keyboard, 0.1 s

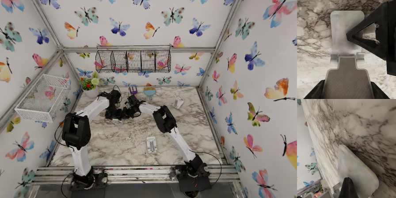R -214 857 523, -80 58 -16, 58 81 6, 0. L -230 781 469, 0 100 5, 100 0 -7, 63. Camera 875, 0 77 64, 100 0 0

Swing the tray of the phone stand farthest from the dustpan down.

L> r5 w1 z22
